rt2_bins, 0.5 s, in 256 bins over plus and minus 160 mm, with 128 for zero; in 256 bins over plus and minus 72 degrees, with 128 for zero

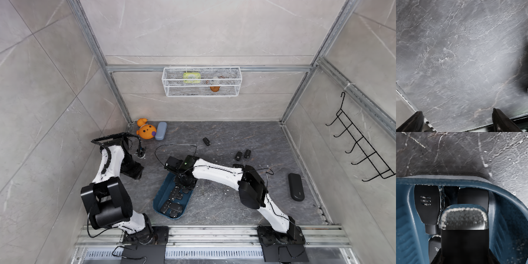R 217 137 72, 11 12 -99, -36 -92 -15, 38. L 247 396 128, 0 2 -100, -38 -92 -1, 68. Camera -118 71 887, 65 0 -76, 0 -100 0

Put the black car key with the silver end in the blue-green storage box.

0 128 128 127 128 128 128 221 128 128 128 128 128 128 64
